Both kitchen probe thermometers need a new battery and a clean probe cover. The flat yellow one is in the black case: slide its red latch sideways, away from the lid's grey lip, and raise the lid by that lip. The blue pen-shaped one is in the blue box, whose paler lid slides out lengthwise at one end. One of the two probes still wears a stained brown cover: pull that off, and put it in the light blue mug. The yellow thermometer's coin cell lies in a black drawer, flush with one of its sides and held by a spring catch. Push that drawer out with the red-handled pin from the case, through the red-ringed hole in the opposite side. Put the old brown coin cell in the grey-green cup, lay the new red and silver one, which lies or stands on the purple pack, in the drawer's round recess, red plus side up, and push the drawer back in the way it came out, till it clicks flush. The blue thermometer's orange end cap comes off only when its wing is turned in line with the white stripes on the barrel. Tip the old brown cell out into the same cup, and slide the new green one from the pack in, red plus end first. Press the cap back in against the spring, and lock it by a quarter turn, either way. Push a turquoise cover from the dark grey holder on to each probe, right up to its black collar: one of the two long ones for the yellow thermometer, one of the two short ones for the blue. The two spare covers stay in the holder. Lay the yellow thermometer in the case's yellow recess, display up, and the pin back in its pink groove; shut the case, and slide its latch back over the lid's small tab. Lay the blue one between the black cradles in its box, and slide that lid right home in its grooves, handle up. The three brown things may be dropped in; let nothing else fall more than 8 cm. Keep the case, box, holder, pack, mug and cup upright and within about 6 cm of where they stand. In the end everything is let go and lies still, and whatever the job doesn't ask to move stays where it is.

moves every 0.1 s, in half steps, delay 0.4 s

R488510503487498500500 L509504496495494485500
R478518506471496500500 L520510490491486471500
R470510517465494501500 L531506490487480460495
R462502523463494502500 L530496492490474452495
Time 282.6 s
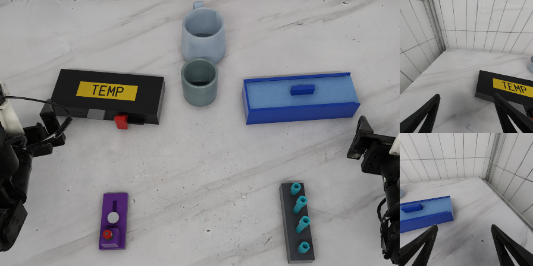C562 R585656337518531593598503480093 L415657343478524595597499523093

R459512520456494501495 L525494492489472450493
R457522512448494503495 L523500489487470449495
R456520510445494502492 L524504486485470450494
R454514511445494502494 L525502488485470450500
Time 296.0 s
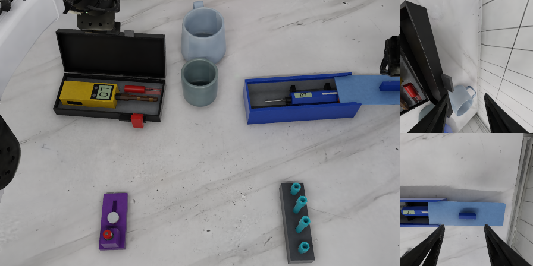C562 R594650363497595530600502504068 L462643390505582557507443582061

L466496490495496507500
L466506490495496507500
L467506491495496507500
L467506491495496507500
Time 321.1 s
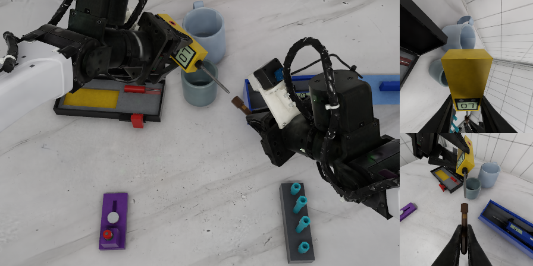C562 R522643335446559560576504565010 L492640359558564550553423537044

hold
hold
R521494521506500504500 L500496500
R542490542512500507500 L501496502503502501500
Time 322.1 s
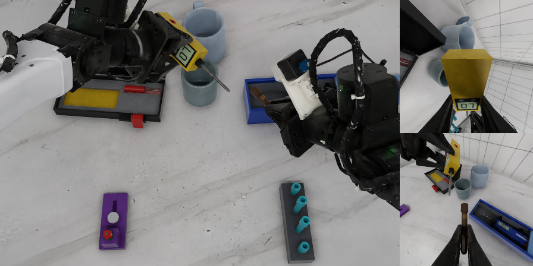C562 R530642340446556563578504563010 L492640359558563551552423536044

R472452589527504516500 L506484471529518504500
R470460603527506518500 L505488460530520508500
R466468605525506519500 L504484458532522507500
R463466604526508521500 L507478459537522507500
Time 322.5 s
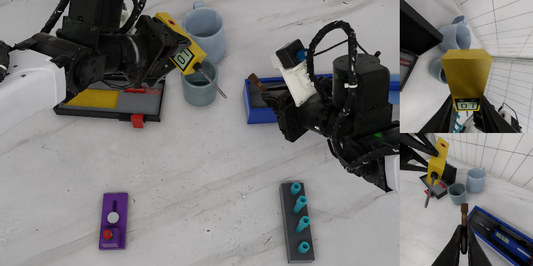C562 R529645349445551566578503563010 L491638356560560553555421528044

R461462603527508520500 L505478460537522507500
R455464599530510521500 L505482460537522507500
R451470597530512521500 L505482460537524507500
R444476591528510522500 L507484459537522507500
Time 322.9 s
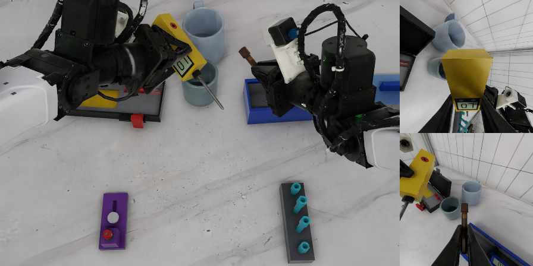C562 R525643362443542571578502562010 L491637351563555555558420514044

R440480588526510521500 L509484458537522507500
R442480588525510519500 L511482457537524507500
R446482581524510517500 L512482461537522507500
R446494577519510516500 L514482456541524507500
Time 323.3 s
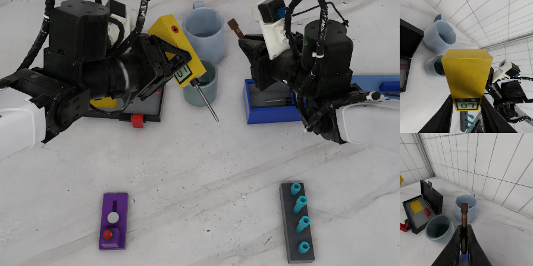C562 R519642376442529576580501560010 L490634346567549556560420497044

R447506574513508514500 L520484448544526508500
R449516573509506509500 L525484441548528508500
R451520570506506508500 L528480442551530509500
R468518544503506505500 L532480442553530508500
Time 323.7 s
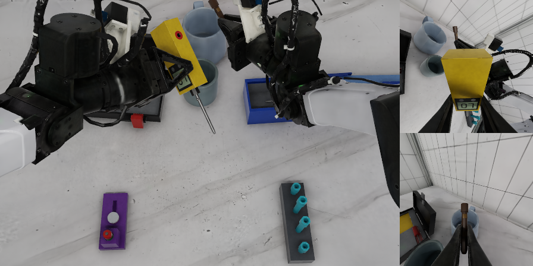C562 R512641387442519579581501559010 L491632342571543556561423482044

R480518523498504505500 L535480443553528508500
R488518508496504502500 L541484443553528508500
R491516509 L544486443553528508500
R491514509 L545486445553528508500
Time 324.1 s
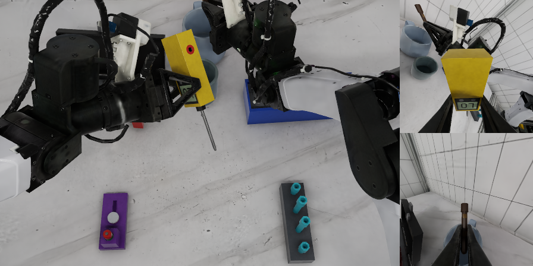C562 R503642400443510581582500557010 L494630334577534553559432457044

R490514507 L545488445553526508500
R491514504 L546488443553526508500
R495514503 L547490442552526506500
R499506503 L546490443552524506500
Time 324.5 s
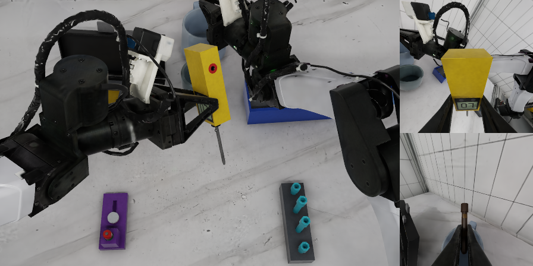C562 R503642401443510582582500557010 L500628327584525548553445435044

L543492446552522506500
R503496501 L527498465540514505500
R503496501 L522502472536512505500
L520506477531510505500
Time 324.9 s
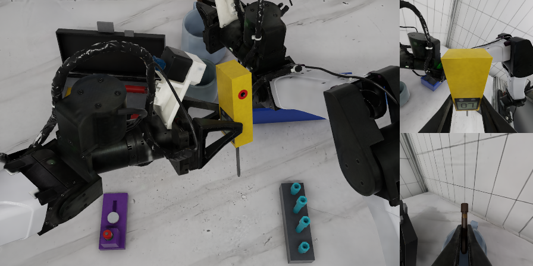C562 R501644401444511582583501556010 L509625319590519539543463418044

L521510474529510506500
L520512477525508506500
L516514483522506505500
L513514489518504505500
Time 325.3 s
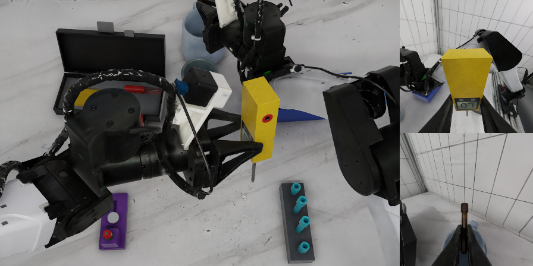C562 R501644402444511582583502556010 L514623314594514532535478409044

L514514491517504503500
L514516491515504504500
L516514492515504504500
L518516491513504505500
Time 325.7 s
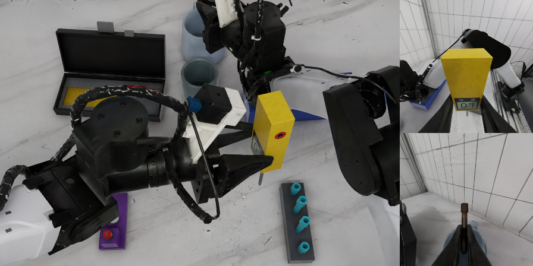C562 R501644402444511582583502556010 L518621310596512527528490405044

L515516495511502504500
L512514501508500503500
L507512505
L506512508
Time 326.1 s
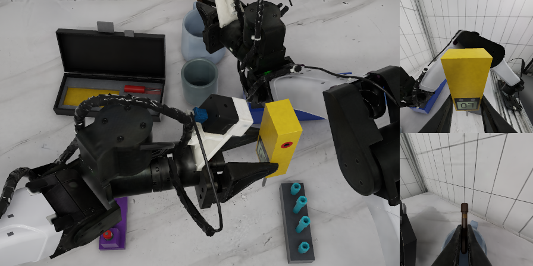C562 R501644402444511582583502556010 L519621308596511525526495403044

L506512508
L506512508
L503510507
L502504504
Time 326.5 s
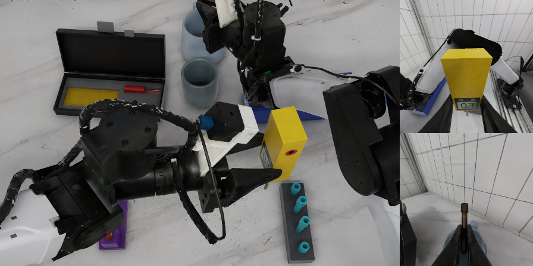C562 R501644402444511582583502556010 L520621307597511523523498403044

hold
hold
hold
hold
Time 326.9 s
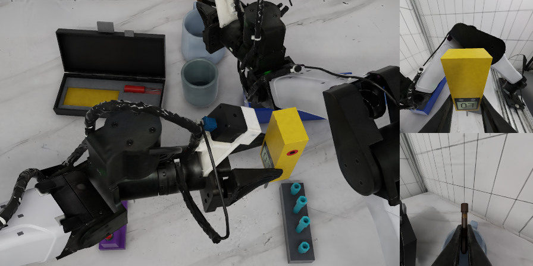C562 R501644402444511582583502556010 L521623308596512524524499403044

L499504498
L499504498
L499504498
L499504498
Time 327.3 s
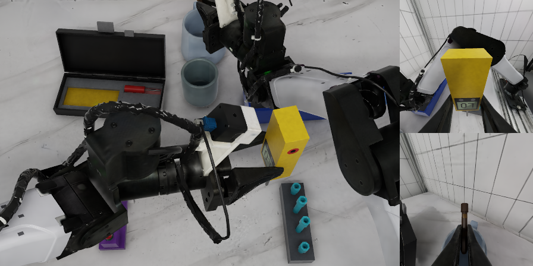C562 R501644402444511582583502556010 L521622308596511525525500403044

L499504498
L500504500
L500504500
L499504498
L499504498
L500504500
L498504501
L498504501
hold
L498504501
L500504500
L500504500
R500500500500500500527
R500500500500500500527
R500500500500500500516
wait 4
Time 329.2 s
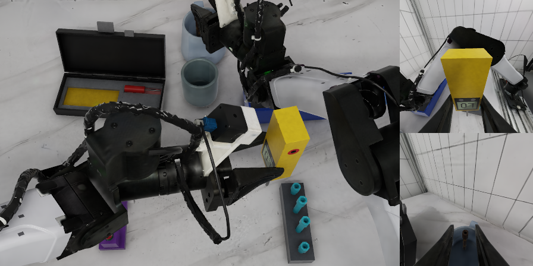C562 R501644402444510582583502556036 L521622308596511524525500403044

hold
R499498498
hold
R515488475500498500500
